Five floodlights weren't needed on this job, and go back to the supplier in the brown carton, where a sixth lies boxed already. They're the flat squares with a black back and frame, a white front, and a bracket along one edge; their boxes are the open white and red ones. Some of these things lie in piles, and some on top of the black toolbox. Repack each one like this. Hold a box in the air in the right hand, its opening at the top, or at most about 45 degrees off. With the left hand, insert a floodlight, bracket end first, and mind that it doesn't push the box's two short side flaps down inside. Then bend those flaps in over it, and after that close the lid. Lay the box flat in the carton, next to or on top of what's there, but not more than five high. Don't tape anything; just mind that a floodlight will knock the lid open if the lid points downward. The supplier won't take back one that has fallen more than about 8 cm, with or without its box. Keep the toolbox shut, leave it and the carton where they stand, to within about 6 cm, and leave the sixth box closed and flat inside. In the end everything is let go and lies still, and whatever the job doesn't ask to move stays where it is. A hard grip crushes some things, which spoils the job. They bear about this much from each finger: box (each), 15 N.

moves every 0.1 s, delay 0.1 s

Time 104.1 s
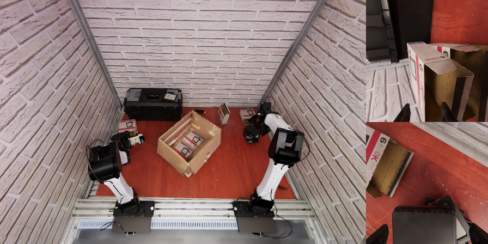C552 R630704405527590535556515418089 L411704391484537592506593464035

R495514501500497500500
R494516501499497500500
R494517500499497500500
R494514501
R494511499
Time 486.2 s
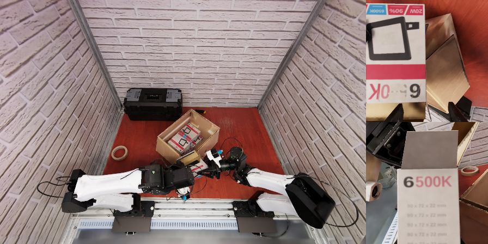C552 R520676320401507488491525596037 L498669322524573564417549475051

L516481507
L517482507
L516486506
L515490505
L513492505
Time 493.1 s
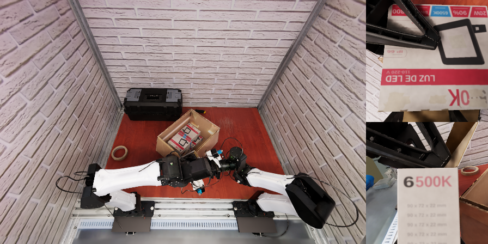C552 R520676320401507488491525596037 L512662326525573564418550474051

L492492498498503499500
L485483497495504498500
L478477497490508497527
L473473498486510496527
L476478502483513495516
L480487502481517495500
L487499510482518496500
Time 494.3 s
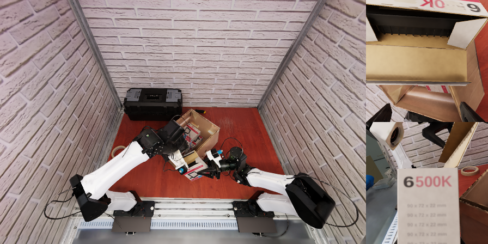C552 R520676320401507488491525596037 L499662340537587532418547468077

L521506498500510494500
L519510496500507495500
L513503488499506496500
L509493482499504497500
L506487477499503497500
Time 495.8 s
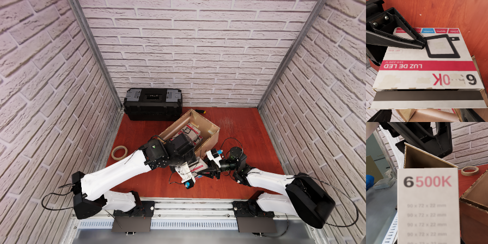C552 R520676320401507488490525596037 L509663325543586528417550475077

L501501495
L503501496
L504502495
L504503495
L504502495
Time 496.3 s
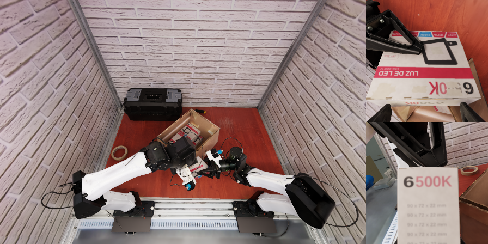C552 R520676320401508489491525596037 L509664324542585530417550474077

L504501495498502498500
L504501495498503498500
L504501495498503498500
L504501495498503498500
L504501495498503499500
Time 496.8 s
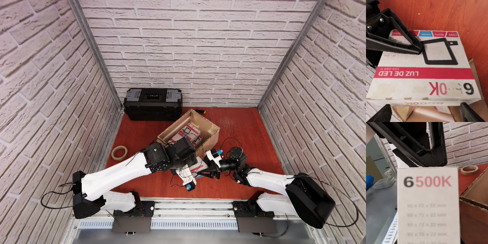C552 R520676320401508489491525596037 L509664324543585531418551474077

L504501495498503499500
L504501496498503499500
L504501496498503499500
L499495497499502499500
L495489498500501500500
L485483502499494498516
L474476506498486497516
L467482510495475494509
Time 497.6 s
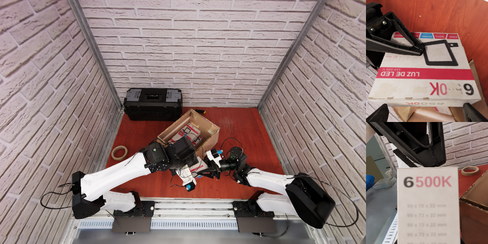C552 R520675319401507488490524597037 L509663323544585529419552473092

R500502500 L461488515492466492500
R501504500 L461496517490461491500
R501504500 L461505517488459491500
R501504500 L462509516487458491500
R500504500 L463507516487458489500
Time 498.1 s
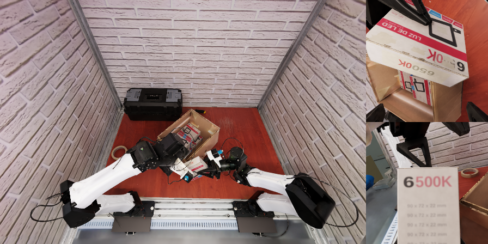C552 R520675320401506488490523597037 L498662328542584535444554437092

R500504500 L464504517488457488500
R500503500 L465503517489457487500
R498497499504498500500 L466503517490457486500
R495491499509496502500 L466503517491457486500
R489477497520492506500 L467502517492458485500
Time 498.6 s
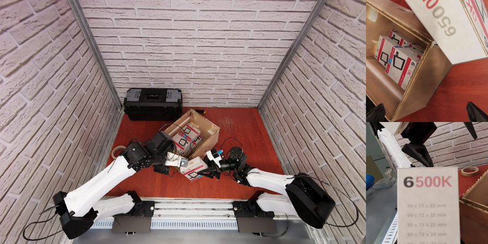C552 R520675320401507488490523597037 L487667332536585539489546412092

R485465494529488509500 L468502518492458485500
R483460489535485511500 L468502518492458484500
R484461487536484512500 L468502518493458484500
R486465487537485512500 L468502517494458484500
R487467490537486511500 L468501517494458484500
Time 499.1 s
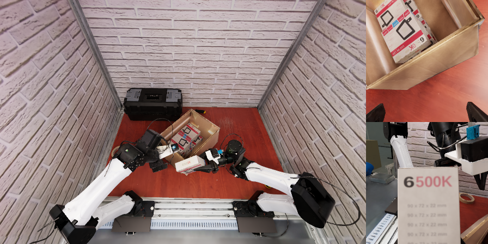C552 R513659319403500476476480595037 L476671337532584544540530414092

R484470502538490509500 L468501517494458484500
R481472514539495507500 L468501518495458484500
R477482534537502503500 L468502517495459484500
R475491549535509499500 L467502516496459484500
R476505564531516494500 L470500515497464486500
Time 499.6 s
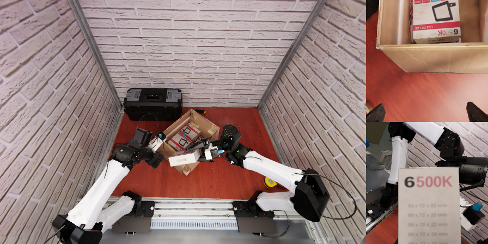C552 R505643326404503471477434571037 L466674342526583549580509441092

R479514575528521490500 L474498512499468488500
R489524581526523484500 L482495509501478493500
R496530583526522479500 L487494506502486497500
R507537578526519474500 L489494505502491500500
R514543572525515470500 L488494504503492502500
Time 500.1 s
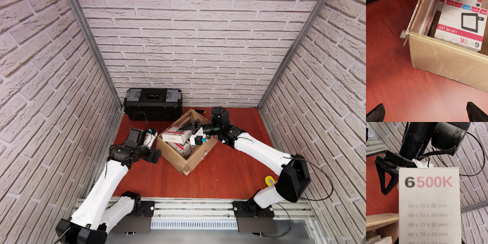C552 R499645357403522502482415549037 L463675345525582551591497460092

R512556552518510472500 L488494504503493503500
R507567535510505475500 L488494504503493503500
R501565516503502482500 L488495503502494503500
R497555509500500488500 L490496503502496503500
R497533503500499494500 L494496502502497502500
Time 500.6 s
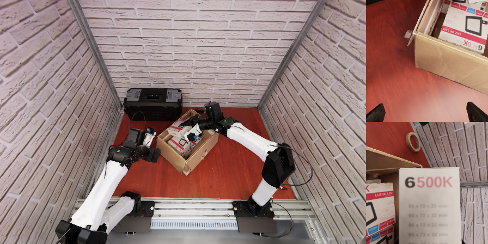C552 R502664373413547517462416539037 L461675345522582553593498464092

R497519499500498497500 L497497501
R496511499 L499497500
R497509498 L501498500
R496509498 L502498500
R496509498 L502498500
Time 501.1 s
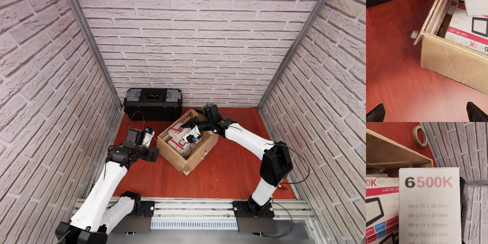C552 R502666373414548517460416538037 L460674345520582554594500466092

R497509498
R498507498
R499504499
hold
R499498499
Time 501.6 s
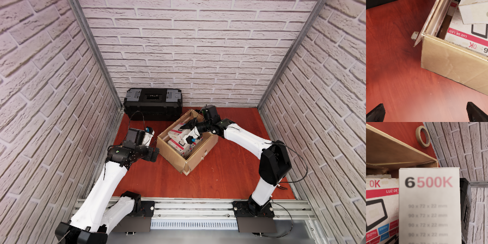C552 R502669373415549516459417538037 L460674346520581555594500466092

R499499498
R499499498
R500499498
R500499498
hold
hold
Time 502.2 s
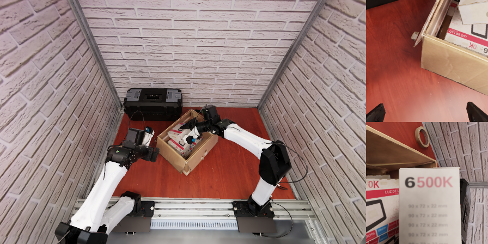C552 R502669373414549516460417538037 L460674346520581555594500466092

hold
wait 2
R497513500499500499500
R494527501498500498500
R492534502497500498500
R492535503497500497500
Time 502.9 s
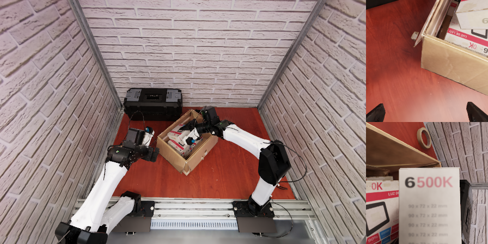C552 R501675372415550513458418539037 L460674346520581555594500466092

R494526505
R494517506
R496508505
R497504505
R499502504
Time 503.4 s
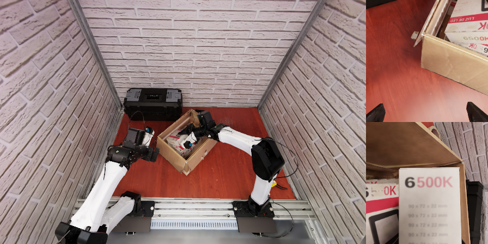C552 R499682372415552512457419540037 L460674346520581555594500466092

R499501504
R500500503500502499540
R501498502499502499540
R503496501499501498531
R504494500499502498511
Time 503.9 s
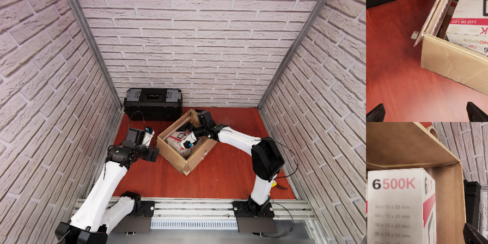C552 R499681372415551512457419540081 L460674346520581555594500466092

R506499497494502493506
R509503495490502488500
R508503496490502489500
R510511495488502486500
R512522493486502483500
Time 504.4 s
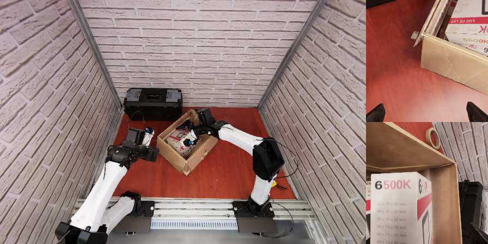C552 R499678371417555509454423544087 L460674346520581555594500466092

R512524493486502482500
R512522492484501480500
R513520491482501477500
R514520491480501475500
R517523487479501474500
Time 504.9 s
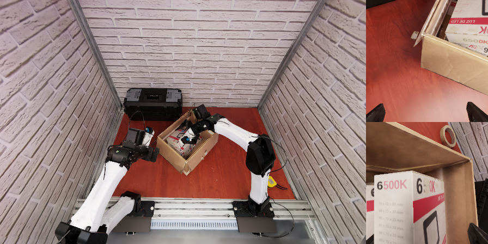C552 R499681372427569499442439554087 L460674346520581555594500466092

R519523485482501478500
R519521485487501483500
R518516486491501487500
R514511490494501490500
R511508493496501492500
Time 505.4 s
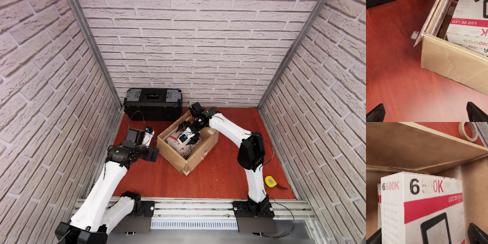C552 R502685369437577490435455561087 L460674346520581555594500466092

R509507495497501493500
R507506496498500495500
R505505498498500496500
R503504499
hold
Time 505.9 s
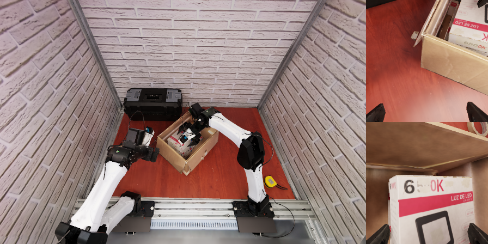C552 R504686368442580489433460563087 L460674346520581555594500466092

hold
hold
R502490498502500503506
R504479496504500505506
R506464494508500509500
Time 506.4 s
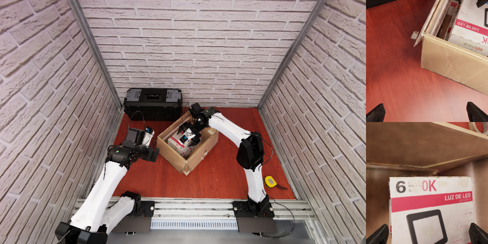C552 R504687368442581488433461563092 L460674346520581555594500466092

R508447494513500514500
R508435496517500519500
R507431498520499522500
R507435501520499524500
R506440502520499524500
